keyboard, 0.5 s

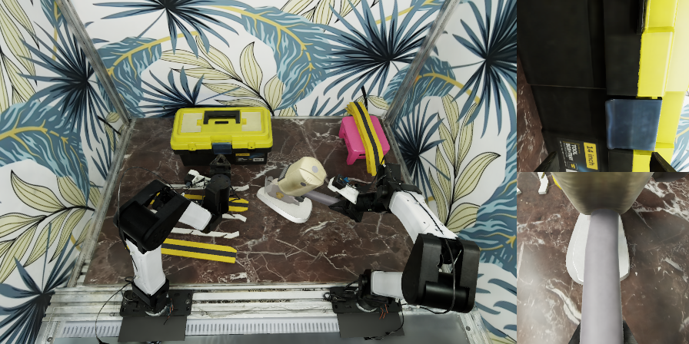R 249 782 408, -66 69 30, 42 0 91, 25. L -118 781 557, -6 18 98, 6 -98 18, 67. Camera 891, 1 83 56, 100 -1 0

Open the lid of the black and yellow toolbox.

R> d1 f1 x25 L> d4 f7 w17 i1 x1
